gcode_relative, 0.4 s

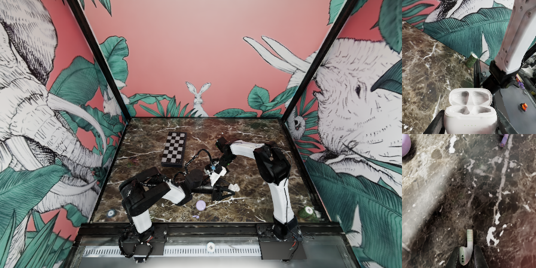R 282 -13 14, -34 53 -78, 84 54 -1, 14. L 154 -82 144, -4 -99 -11, -84 -3 55, 49. Camera -121 62 880, 63 -1 -77, -1 -100 1

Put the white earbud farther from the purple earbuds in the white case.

T1 G91 G1 X5.2 Y-4.2 Z32.1 A-0.6 B-0.2 C0.2 S9.6
T2 G91 G1 X0.0 Y0.0 Z0.0 A0.0 B0.0 C0.0 S7.2
